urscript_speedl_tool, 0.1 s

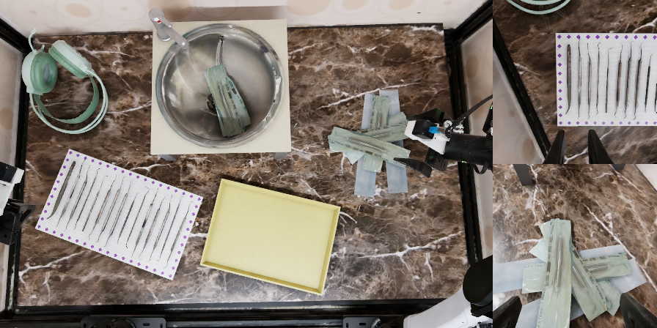R 351 789 161, -65 70 29, 32 -9 94, 94. L -479 735 7, 12 95 30, 94 -1 -34, 20. Camera 885, -2 99 13, 100 2 0

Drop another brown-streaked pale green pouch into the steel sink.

speedl(in_tool([0.005, 0.003, -0.003, 0.00, 0.00, 0.00]), a=5) # right
rq_move(0) # right
speedl(in_tool([0.000, 0.000, 0.000, 0.00, 0.00, 0.00]), a=5) # left
rq_move(199) # left
